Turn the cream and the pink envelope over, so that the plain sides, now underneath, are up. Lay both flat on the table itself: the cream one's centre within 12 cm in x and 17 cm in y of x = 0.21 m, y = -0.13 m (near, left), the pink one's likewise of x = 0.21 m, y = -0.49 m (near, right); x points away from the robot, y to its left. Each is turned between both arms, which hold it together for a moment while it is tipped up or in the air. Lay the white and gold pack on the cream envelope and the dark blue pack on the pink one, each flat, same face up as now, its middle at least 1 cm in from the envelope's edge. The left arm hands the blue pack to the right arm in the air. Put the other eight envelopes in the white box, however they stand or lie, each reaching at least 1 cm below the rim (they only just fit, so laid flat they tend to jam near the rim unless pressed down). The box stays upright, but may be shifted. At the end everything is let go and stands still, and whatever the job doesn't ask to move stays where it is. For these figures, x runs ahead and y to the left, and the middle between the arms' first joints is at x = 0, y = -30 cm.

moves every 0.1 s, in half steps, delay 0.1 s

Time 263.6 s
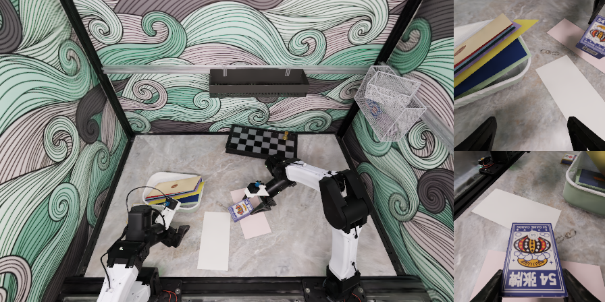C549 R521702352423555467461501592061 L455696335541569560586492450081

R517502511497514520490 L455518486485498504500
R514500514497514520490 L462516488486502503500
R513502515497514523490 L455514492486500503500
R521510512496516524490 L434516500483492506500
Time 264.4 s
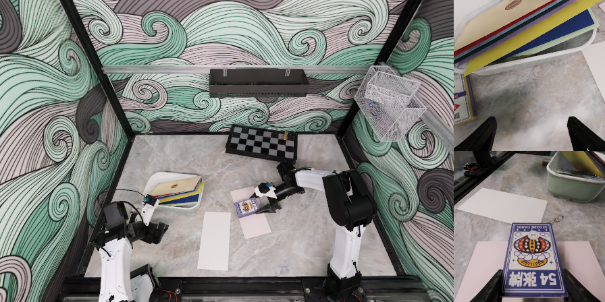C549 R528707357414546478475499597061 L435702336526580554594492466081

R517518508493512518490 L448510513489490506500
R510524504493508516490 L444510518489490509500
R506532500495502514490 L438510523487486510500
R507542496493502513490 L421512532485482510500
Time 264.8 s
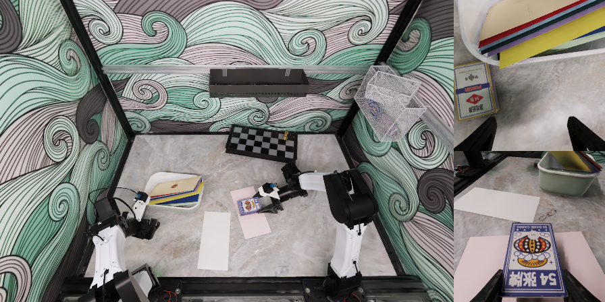C549 R530711359411542482480498598061 L425704339520585549596493474081

R508534494495502511490 L441510523489486509500
R506522494496500510490 L442510525489484509500
R504514493499500510490 L438508529486480509500
R501516493499500510490 L424514541482476507500
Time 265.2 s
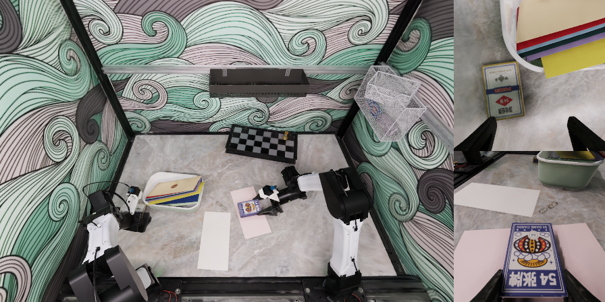C549 R531715359411542482481500598061 L417706344512588546598497481081

R501516493499500510490 L442512528486480506500
R504514490496500510490 L468508510490486502500
R505514489496500507490 L489504495493492499500
R505514489494500506490 L496504493494496497500
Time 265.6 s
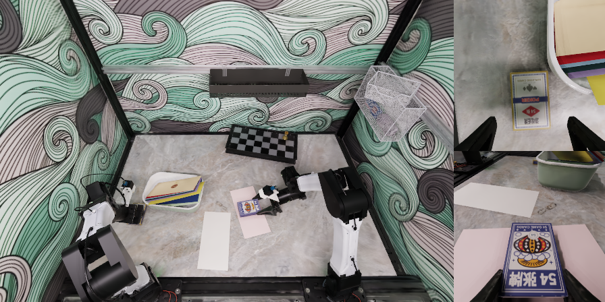C549 R530716360410540483480498598061 L409707349504591542599500489081

R505514489494500506490 L498504493496498496500
R505512489494500506525 L500504492496498496500
R505512489496500504525 L501504493496498496500
R506508491497500503517 L504504496496500496500
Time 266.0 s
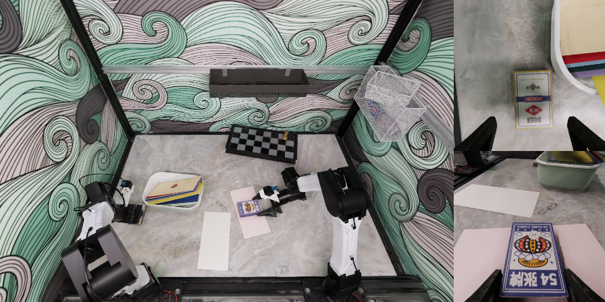C549 R531716359409538482480500598084 L408707349504591542600500491081

R504506496 L506504494
R501506499 L504504496
R501504499 L503502497
R506474500
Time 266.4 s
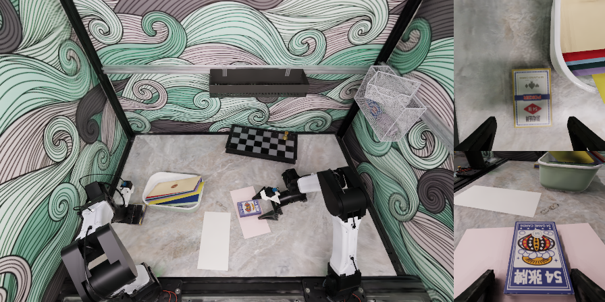C549 R531717358409537482480500598084 L408707348505591540600499491081

R511444500
R514420500
R511414505
R516418507
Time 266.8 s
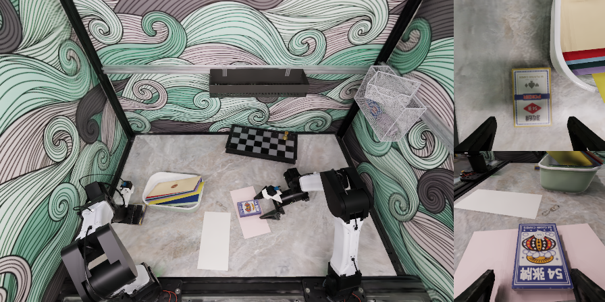C549 R533711358409537482481501598084 L408707348505591540600499491081

R521434501
R525442497
R523446494
R518446493
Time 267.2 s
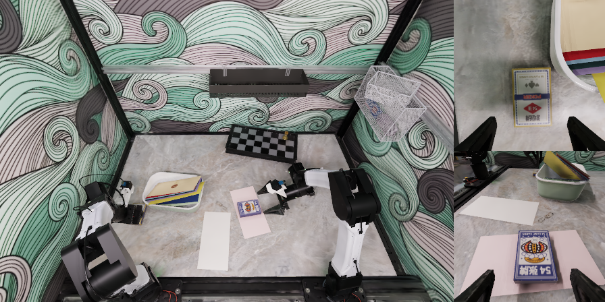C549 R536705359409537482481501598084 L408707348505591540600498491081

R514450494
R513454496
R511456497
R511458497
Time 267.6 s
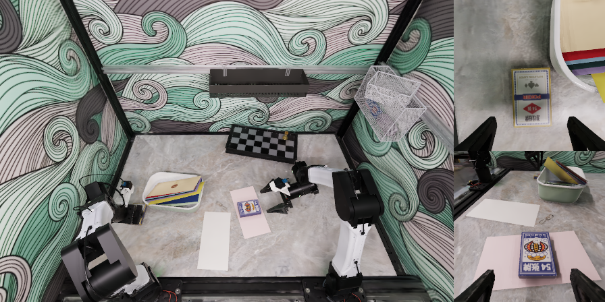C549 R538702358409536482481502598084 L408707348505591540600498491081

R511456500
R508460500
R506464500
R503470497
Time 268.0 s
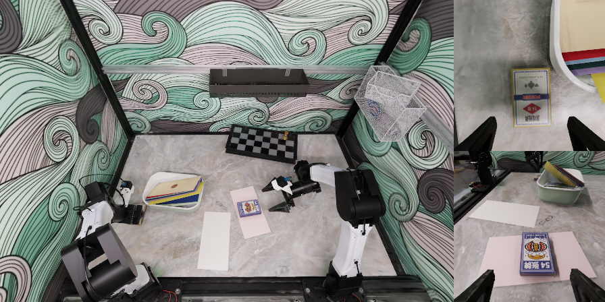C549 R539700359409536481481502598084 L408707348505591540600498491081

R501472499
R503472500
R503472500
R501476501
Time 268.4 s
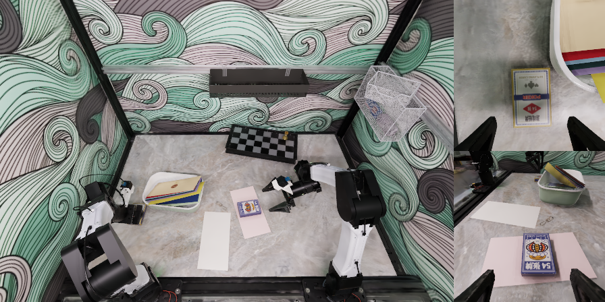C549 R540698358409536481481501598084 L408707348505591540600498491081

R501488501
hold
R501506499
R501506499
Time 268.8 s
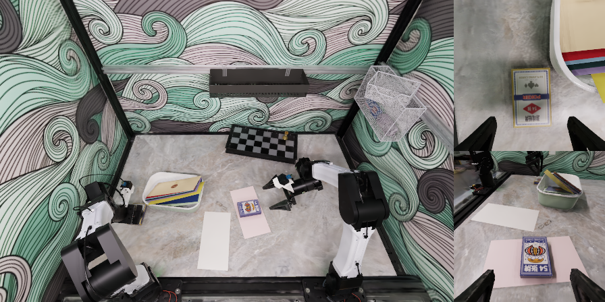C549 R540695358408536482481500598084 L408707348505591540600498491081

R501506499
R501506499
R500506500
R500504500
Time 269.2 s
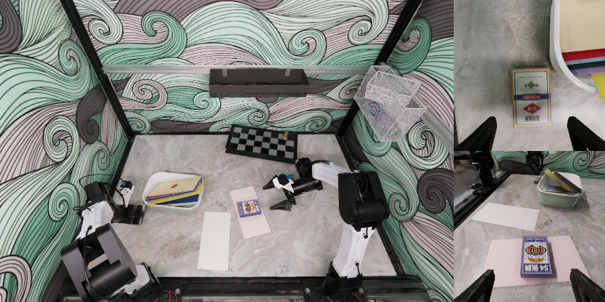C549 R540696358409537482480500598084 L408707348505591540600498491081

hold
hold
L500518503
L500530506
L503540506
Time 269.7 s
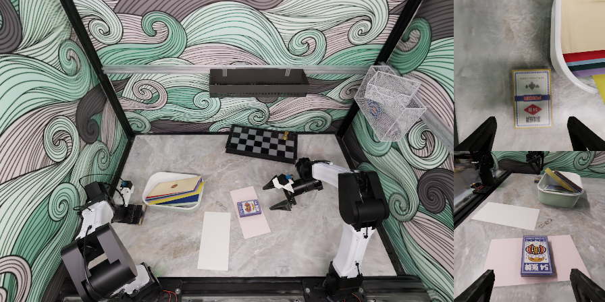C549 R540696358409537482480500598084 L408709349505591541600499491081

L504540504
L503528506
L503522506
L503520503
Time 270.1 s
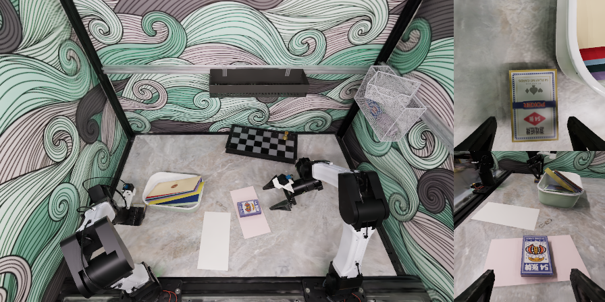C549 R540696358409537482480500598084 L408714349505591540600498491081

L504522501
L506524500
L504524499
L506520497
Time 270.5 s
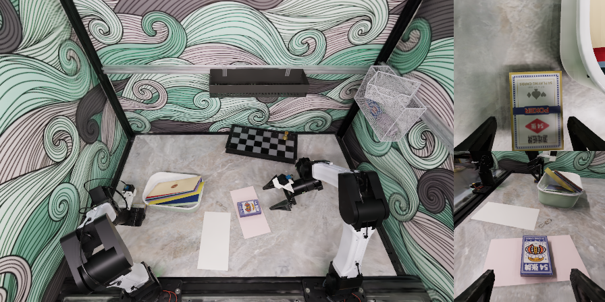C549 R540696359409537482480499598084 L407716349505591541600499491081

L506514497
L506508497
L506508497
L507508496
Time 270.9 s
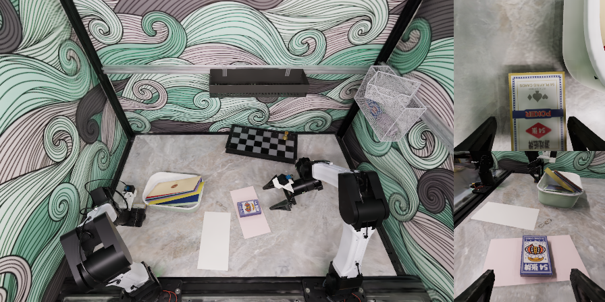C549 R540696359409537482480499598084 L407717350505591541600499491081

L507508496
L506504497
L504502499
hold
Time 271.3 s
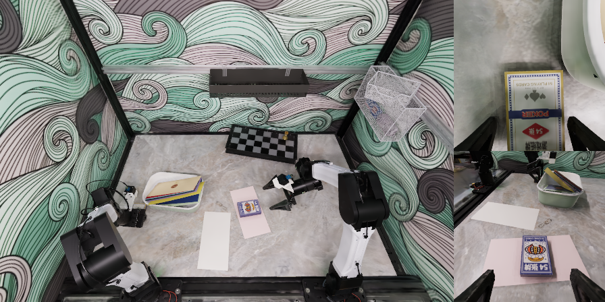C549 R540696359409537482480500598084 L408718349505591541600498491081

hold
hold
hold
L499500499499502501465
L499500499500502500465
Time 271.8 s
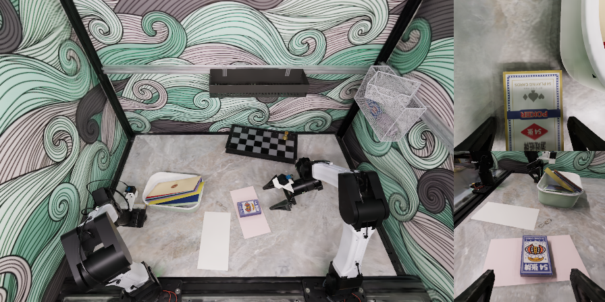C549 R540696359409537482480500598084 L408718349505591541600498491064

L500500500500502500482
L499500499500502500490
L499500499500502500489
L499500499500502500489
hold
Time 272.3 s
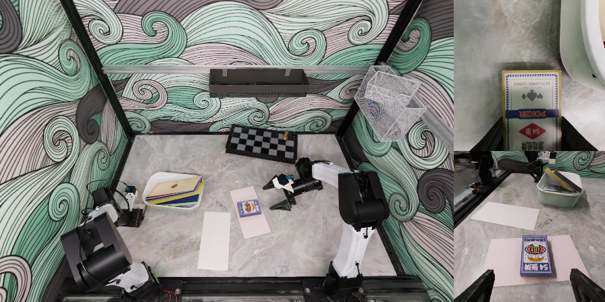C549 R540696359409537482480500598084 L408718349505591541600498491057

hold
L508468469500514500490
L513436438500528500490
L537436427500532500490
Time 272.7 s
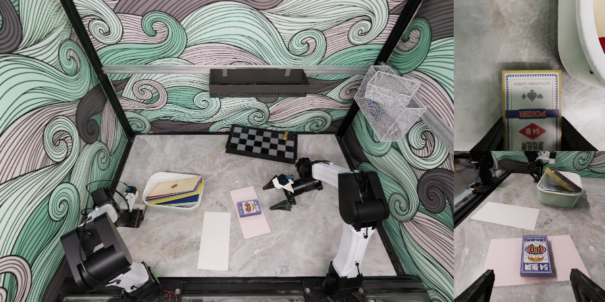C549 R540696359409537482480500598084 L409717345507592538599498486057

L560446438506536500490
L581468448506536497490
L572488458501528493490
L574492464501526493490
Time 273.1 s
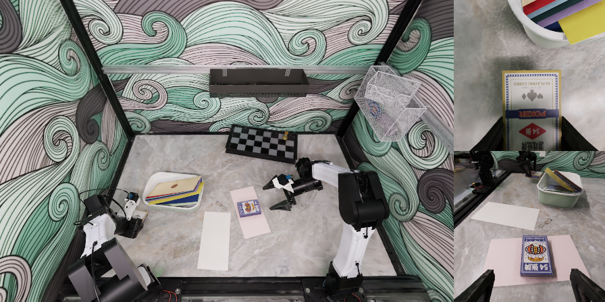C549 R540696359409537482480500598084 L414710336510592538596501473057

L577490469504526493490
L590488468506528494490
L570486476506520494490
L570488479504520493490
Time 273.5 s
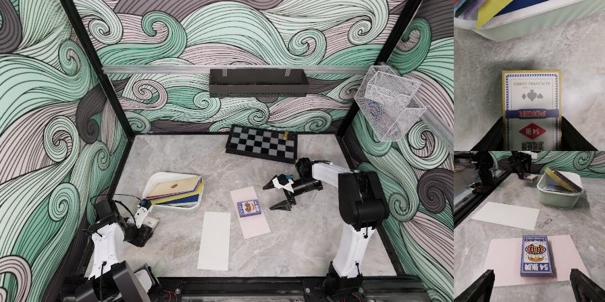C549 R540696359409537482480500598084 L427710330517592535590500457057

L576492479503520494490
L590492476503524494490
L569492481503514494490
L562494482500508494490
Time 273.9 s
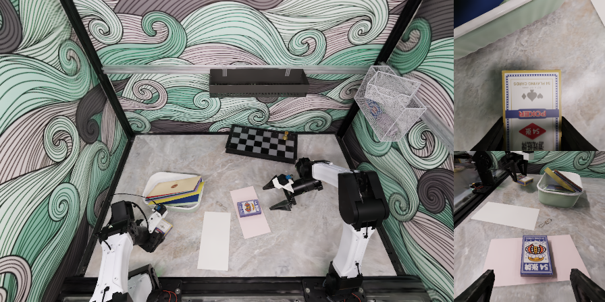C549 R540696359409537482480500598084 L438709327522592533583500444057

L566494486499508496490
L582494485500514497490
L559494491501506496490
L555494498501500499490
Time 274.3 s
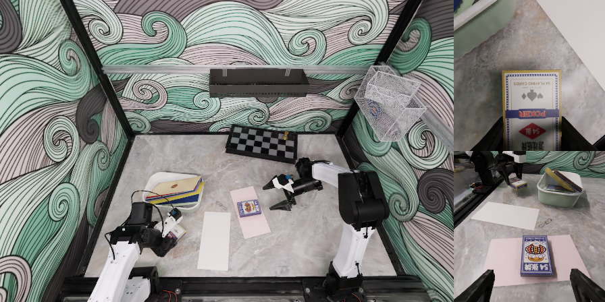C549 R540696359409537482480500598084 L453709323529592528572498431057

L559494505501500499490
L581490509504510499490
L558486518508502494490
L560484530510500496490
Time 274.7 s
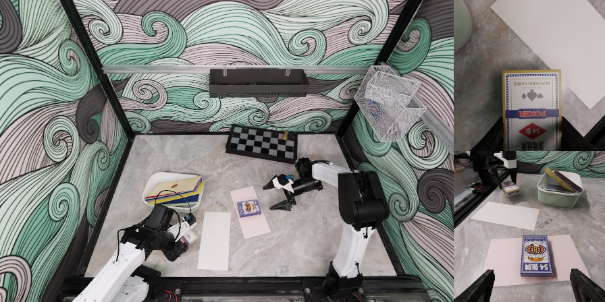C549 R540696359409537482480500598084 L461710320529593522565497424057

L570478540513502493490
L588474541515510493490
L577466547517506488490
L569466550518502487490
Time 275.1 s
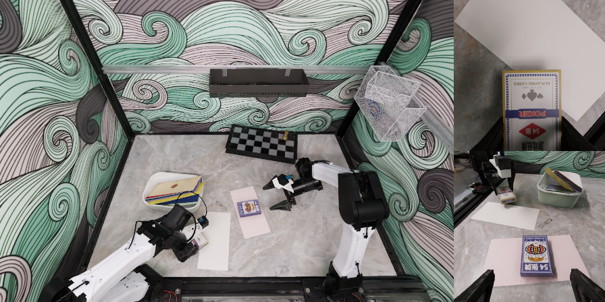C549 R540696359409537482480500598084 L470712319528595516558496419057

L564464549518502487490
L561466546517504488490
L559468540514504488490
L549468539514502488490
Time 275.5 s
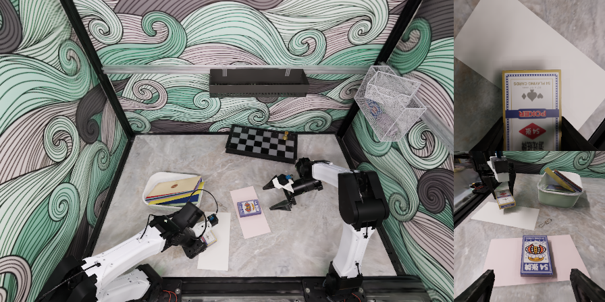C549 R540696359409537482480500598084 L478712322530594515554497416057

L544468535514500488490
L541470532514500488490
L541470532514500488490
L539470532513500490490
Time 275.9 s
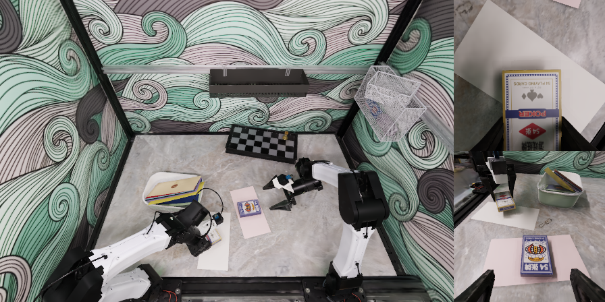C549 R540696359409537482480500598084 L481712323531594515551497414057

L540470533511500489490
L534470531511500489490
L530472526511498489490
L527470524511498489490
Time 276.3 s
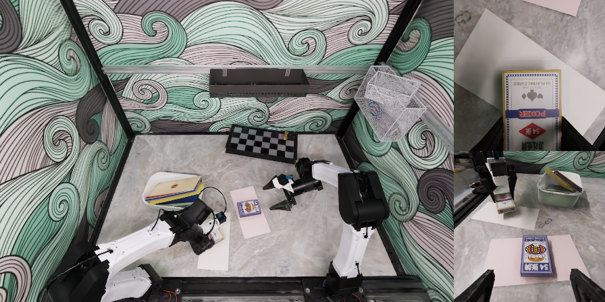C549 R540696359409537482480500598084 L483712324531594515550497414057

L526470522511498489490
L524472524511498489490
L524472524511498489490
L522474521510498490490
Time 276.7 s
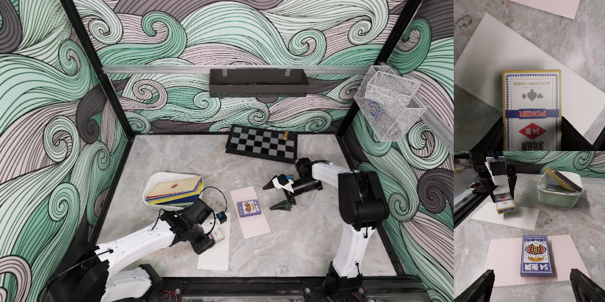C549 R540696359409537482480500598084 L485710325532593516550498413057

L516480515507498493490
L507490507504498496490
L500496503
hold
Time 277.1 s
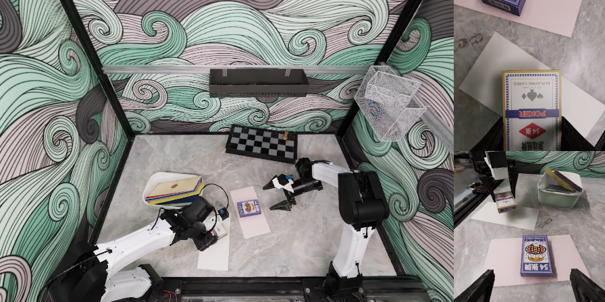C549 R540696359409537482480500598084 L487708327535592519551499414057

hold
hold
L497502500
L496502499
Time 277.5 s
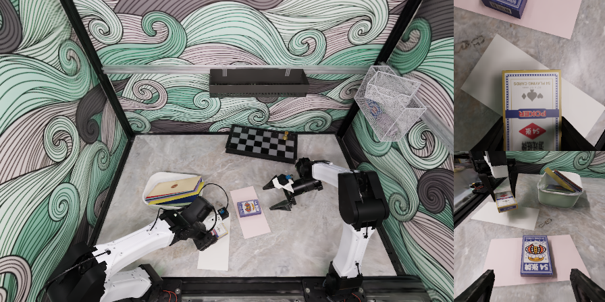C549 R540696359409537482480500598084 L487708328536591520551499414057

L497502500
L499502499
L499504499
L497504497
L503530497
L507558496
L506566494
L506560494
L509530503
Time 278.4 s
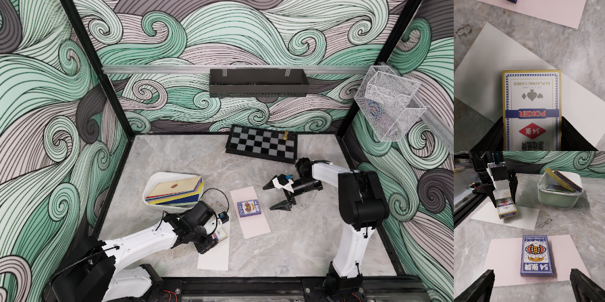C549 R540696359409537482480500598084 L486716326534592518551499414057

L510512507
L506508503
L501510499
L499512496499500501525
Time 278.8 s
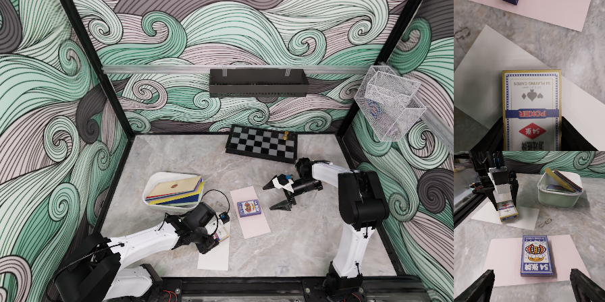C549 R540696359409537482480500598084 L488716328536591521551500414057

L497512494497500503525
L494514492496500504517
L491516489494500506500
L491514489496500504500
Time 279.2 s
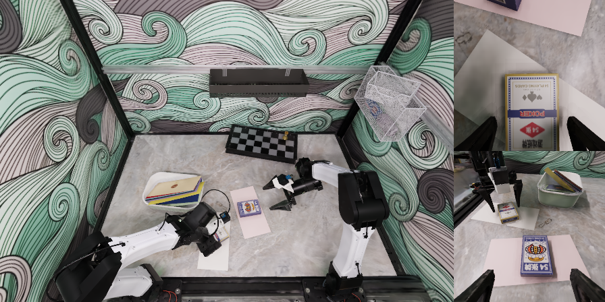C549 R540696359409537482480500598084 L489716328537590521551500414080

L493508493
L490464496
L486422500
L458400501
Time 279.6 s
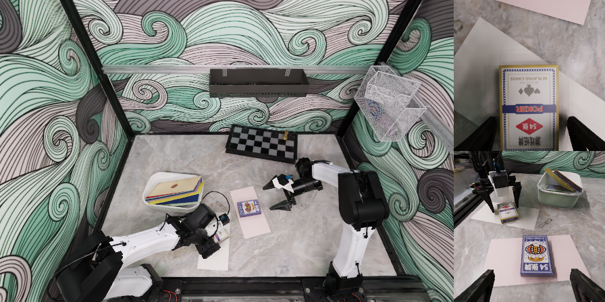C549 R540696359409537482480500598084 L487716326535592519551499414080

L432396504
L401420490496502504500
L394434477490508507500
L430456471489512506500
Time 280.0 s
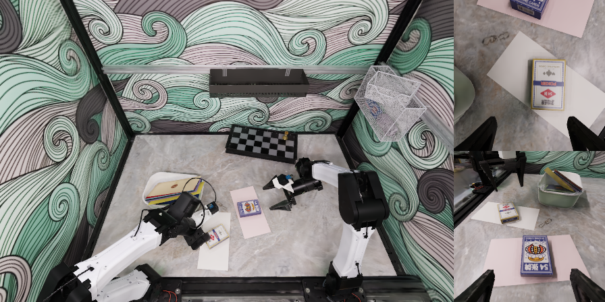C549 R540696359409537482480500598084 L477701330535590526556502417080

L468474469490516502500
L497490472492518500500
L503490480494512497500
L505486489499508496500
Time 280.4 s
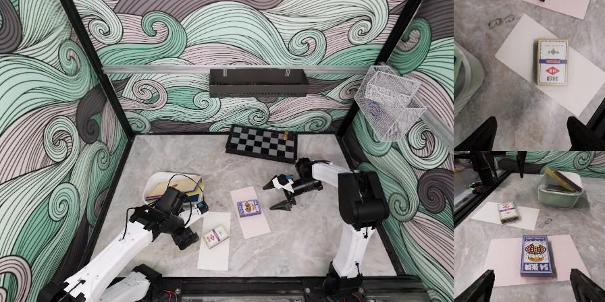C549 R540696359409537482480500598084 L470698327533592520553500415080

L506486494500506494500
L507486498501504496500
L504486501
L501492501
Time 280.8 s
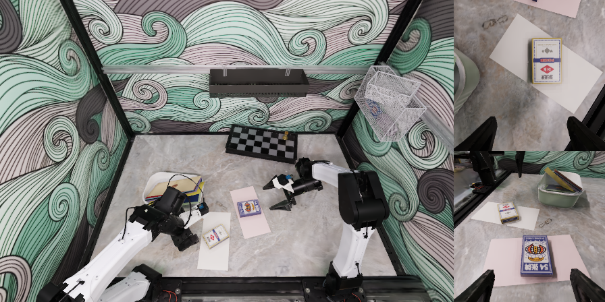C549 R540696359409537482480500598084 L471697327535592519551498414080

hold
hold
hold
hold
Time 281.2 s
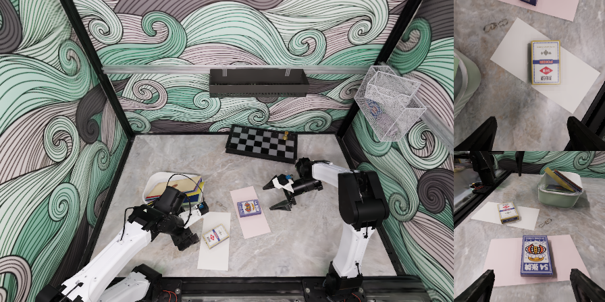C549 R540696358409537482480500598084 L471696327536591519550498414080

hold
hold
hold
hold
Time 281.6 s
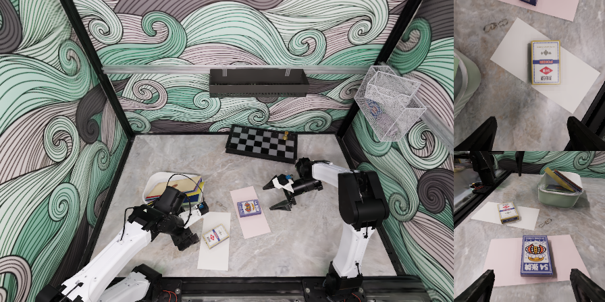C549 R540696358409537482480500598084 L471696327536591519550498414080

hold
hold
hold
hold
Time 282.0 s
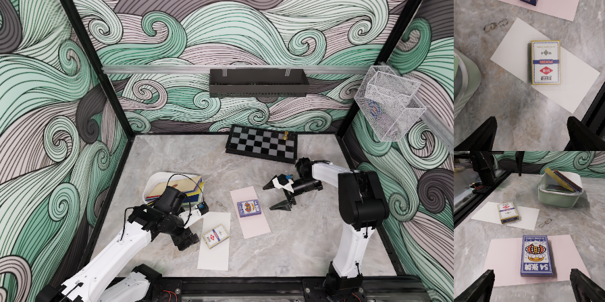C549 R540696358409537482480500598084 L471696327536591519550498414080

hold
hold
hold
hold
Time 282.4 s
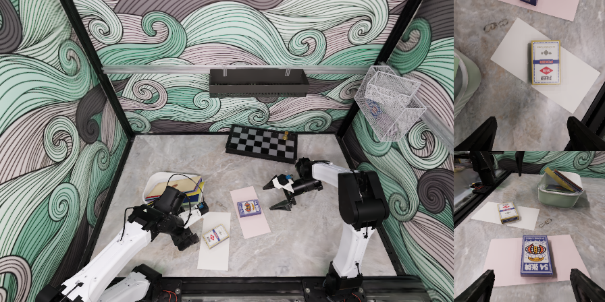C549 R540696358409537482480500598084 L471696327536591519550498414080

done
